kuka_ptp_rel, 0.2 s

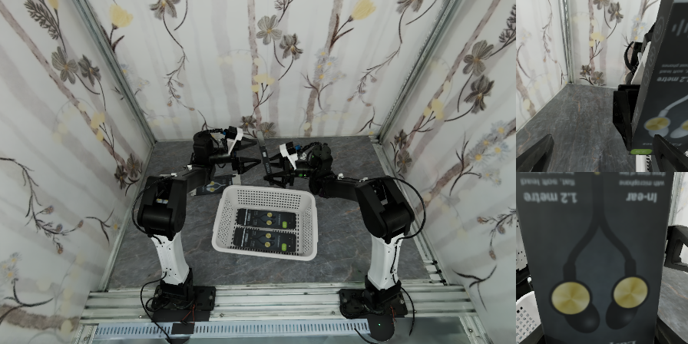R joints 24 114 67 51 -68 9, 367 36 222, -5 100 2, 99 5 -10, 71. L joints -7 110 68 43 71 -5, 431 80 245, 17 -98 -2, -98 -17 6, 94. Camera -155 44 883, 61 3 -79, 2 -100 -2

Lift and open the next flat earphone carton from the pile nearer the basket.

R: PTP_REL {A1 1.18, A2 -5.65, A3 -2.05, A4 -11.16, A5 4.01, A6 -7.09}
R: GRIP(60.6)
L: PTP_REL {A1 1.97, A2 -1.09, A3 1.46, A4 -12.41, A5 -2.83, A6 8.75}
L: GRIP(94.6)
